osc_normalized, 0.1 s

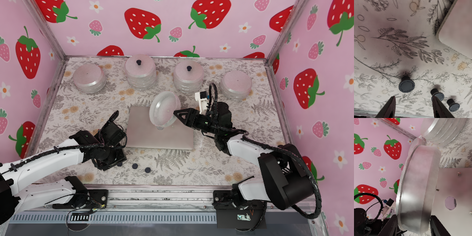R 292 -67 163, 46 85 -24, 27 -40 -88, 42. L 138 173 52, 12 -15 -98, 42 -89 19, 48. Camera -144 -49 891, 50 -1 -87, 0 -100 2

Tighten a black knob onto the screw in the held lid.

[0.000, 0.000, 0.000, 0.000, 0.000, 0.000, 0.42, 0.000, 0.000, 0.000, 0.000, 0.000, 0.000, -0.04]
